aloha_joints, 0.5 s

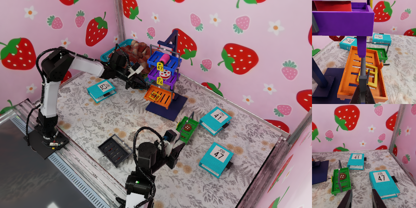R joints 28 24 20 -7 33 6, 252 -274 228, 98 -9 -17, -10 -100 0, 29. L joints -12 114 70 15 63 26, 437 65 163, 22 -95 -22, -97 -22 1, 7. Camera -173 -534 1025, 49 43 -76, 65 -76 -1
[-0.213, 1.995, 1.223, 0.256, 1.096, 0.457, 0.08, 0.497, 0.417, 0.342, -0.123, 0.578, 0.103, 0.31]

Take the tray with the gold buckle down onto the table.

[-0.281, 1.789, 0.915, 0.418, 1.033, 0.391, 0.00, 0.497, 0.417, 0.342, -0.123, 0.578, 0.103, 0.32]
